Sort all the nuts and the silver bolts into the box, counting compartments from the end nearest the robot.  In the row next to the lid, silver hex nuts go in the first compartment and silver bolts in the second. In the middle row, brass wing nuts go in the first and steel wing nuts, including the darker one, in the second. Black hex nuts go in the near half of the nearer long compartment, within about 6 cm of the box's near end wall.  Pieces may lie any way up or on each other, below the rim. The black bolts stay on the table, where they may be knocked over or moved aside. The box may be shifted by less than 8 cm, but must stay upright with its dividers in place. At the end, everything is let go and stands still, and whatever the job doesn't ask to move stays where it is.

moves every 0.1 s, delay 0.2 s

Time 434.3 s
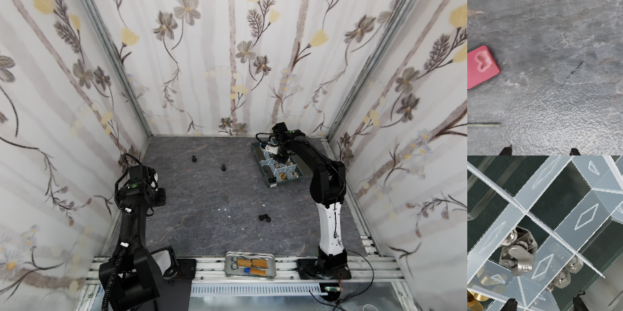C551 R568699406516594531550465579036 L420690345496592538599498515040

R466503425495508512500
R464500426497509513500
R465500429498509514500
R467504430497509514500
R468511429496508513500
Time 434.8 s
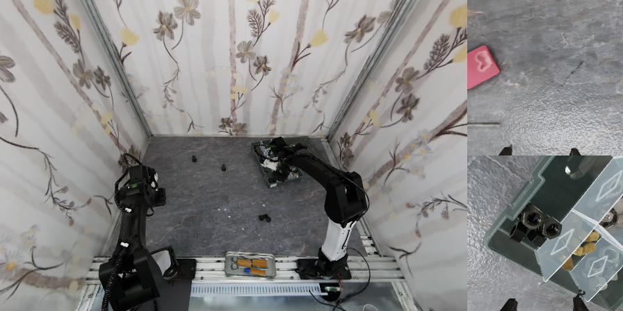C551 R559699376509597521558478578036 L420690345496592538599498515040

R468515429495507512500
R470518433494505511500
R471517439494504510500
R477513455496504508500
R481510468497504507500
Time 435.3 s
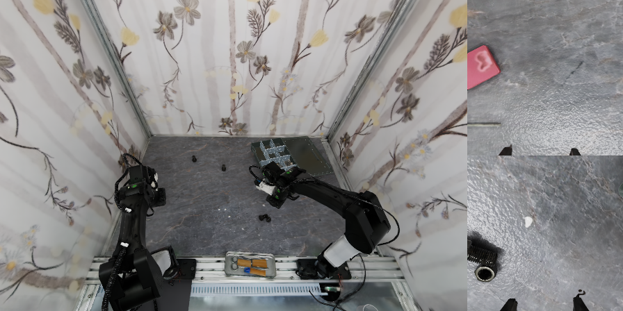C551 R548705345500599513563490577036 L420690345496592538599498515040

R487505485498504506500
R491502493499503504500
R494501498500502503500
R495500498
R495501498
